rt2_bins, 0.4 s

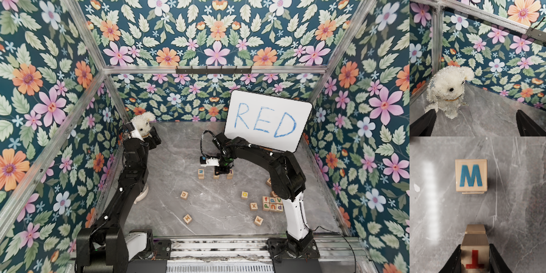R 343 -1 63, 0 32 -95, 100 -3 -1, 28. L 406 330 300, 98 14 -13, 17 -94 28, 93. Camera -122 63 907, 64 0 -77, -1 -100 0

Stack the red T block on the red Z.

0 128 128 127 128 128 128 95 128 128 128 128 128 128 0
